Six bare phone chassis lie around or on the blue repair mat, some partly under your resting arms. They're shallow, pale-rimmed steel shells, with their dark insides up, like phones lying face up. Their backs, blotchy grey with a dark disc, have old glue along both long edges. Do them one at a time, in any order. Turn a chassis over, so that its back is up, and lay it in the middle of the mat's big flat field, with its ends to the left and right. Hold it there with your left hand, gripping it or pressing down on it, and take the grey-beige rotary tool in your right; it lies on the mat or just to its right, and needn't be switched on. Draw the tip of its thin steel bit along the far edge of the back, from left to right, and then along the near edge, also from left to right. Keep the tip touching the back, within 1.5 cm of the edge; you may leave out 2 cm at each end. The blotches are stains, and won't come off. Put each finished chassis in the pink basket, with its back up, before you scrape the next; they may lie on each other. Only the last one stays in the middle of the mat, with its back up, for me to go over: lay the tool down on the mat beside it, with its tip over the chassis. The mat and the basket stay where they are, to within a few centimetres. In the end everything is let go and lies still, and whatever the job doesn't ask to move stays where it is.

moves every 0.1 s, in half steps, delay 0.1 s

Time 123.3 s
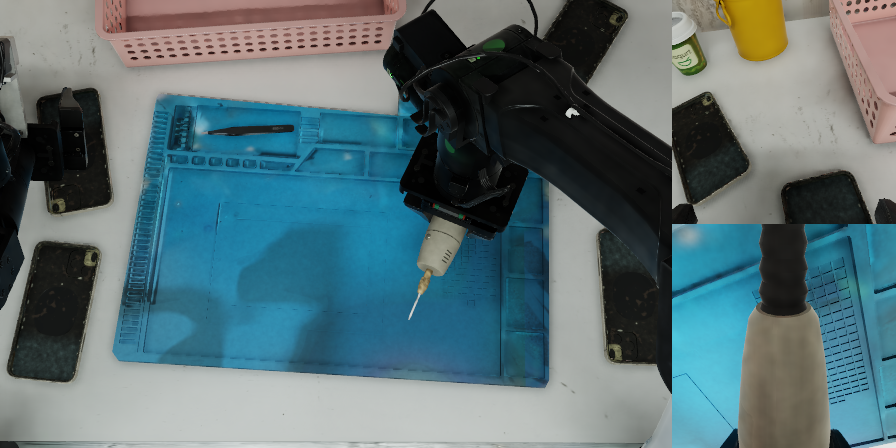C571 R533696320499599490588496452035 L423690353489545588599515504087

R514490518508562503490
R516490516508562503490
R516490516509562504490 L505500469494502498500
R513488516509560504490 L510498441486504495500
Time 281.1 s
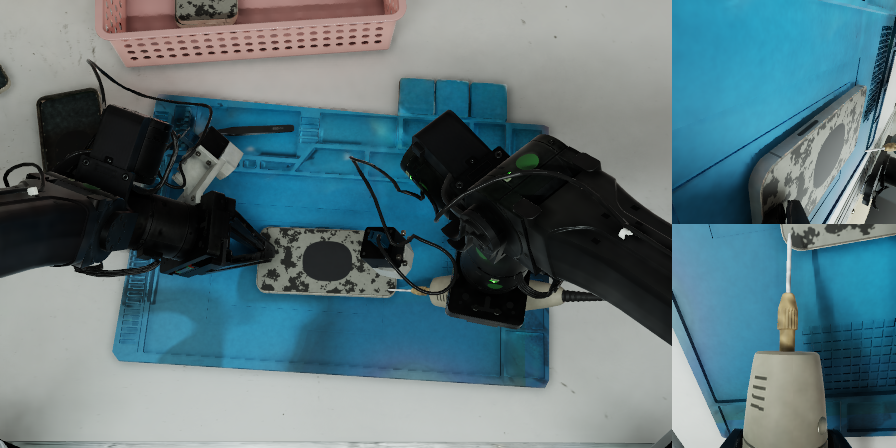C571 R539695302500600499521501598035 L486709316580561497561420498000

R497528566511512543490 L494510498
R484538577514510549490 L494510498
R471538575516504550490 L494510498
R466538572518502547490 L495510497
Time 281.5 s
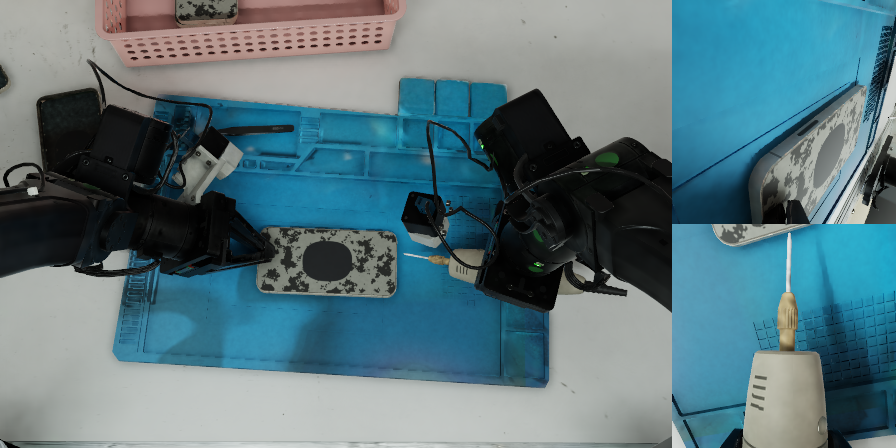C571 R543699310482598505532501595035 L486709316580561497561420498000

R463536562514500542490 L494510498
R466532552512498535490 L494510498
R469526544509498529490 L494510498
R473524535508498523490 L495510497
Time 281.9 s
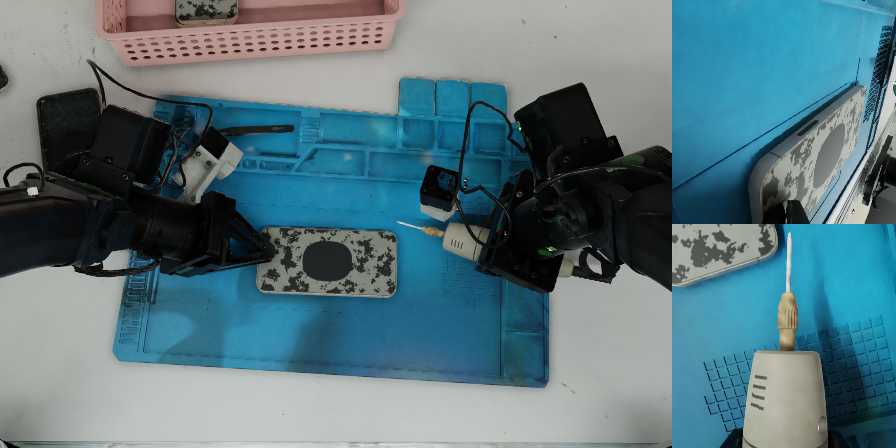C571 R542704316469595510534501594035 L486709316580561497561420498000

R476524527506498519490 L495510497
R479524522504498518490 L495510497
R480522520503498517490 L494510498
R482522522503498517490 L494510498
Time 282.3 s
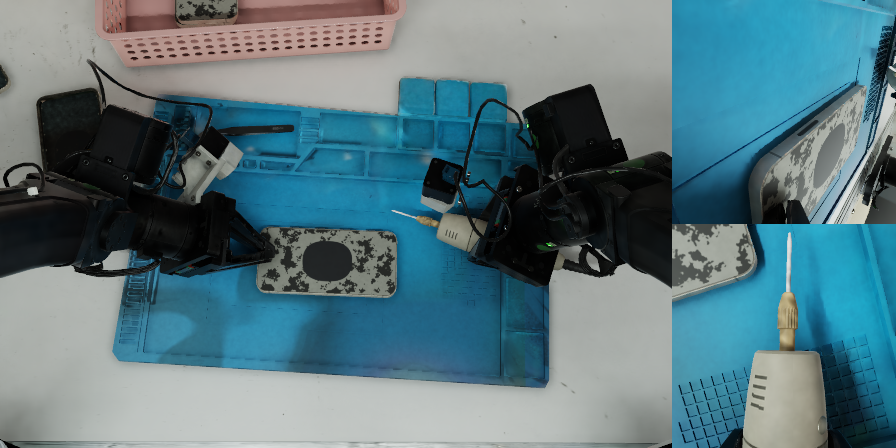C571 R541707319463592513535501594035 L486709316580561497561420498000

R483522520504500515490 L494510498
R484520516502498514490 L495510497
R484514513502498511490 L495510497
R483510510500498510490 L494510498
